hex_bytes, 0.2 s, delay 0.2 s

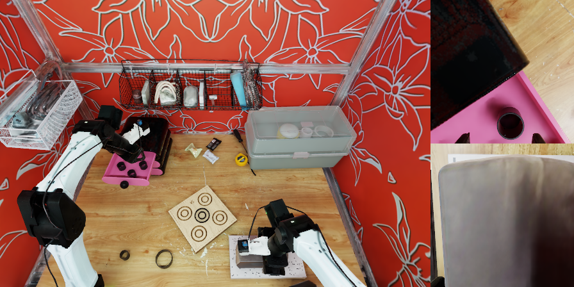R 154 804 209, -27 96 -2, -2 2 100, 92. L -297 669 531, 25 90 35, 79 2 -61, 45. Camera 877, 0 75 66, 100 1 0

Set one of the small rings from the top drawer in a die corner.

8058088008008008000017EA7FC83480F80880881C
